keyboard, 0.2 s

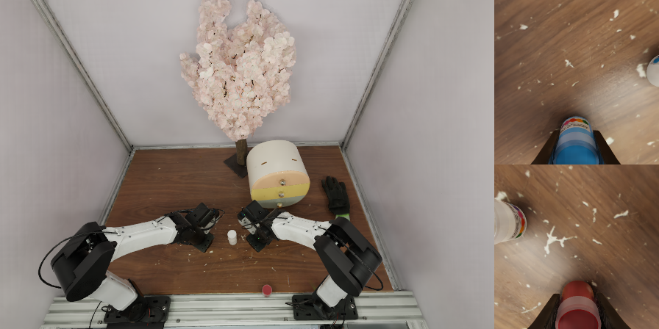R 17 867 341, -19 97 16, 71 3 70, 32. L -182 865 340, 14 97 20, 85 -1 -53, 32. Camera 890, -2 77 64, 100 3 0

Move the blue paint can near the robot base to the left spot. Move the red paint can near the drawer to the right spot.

R> x4 L> x4
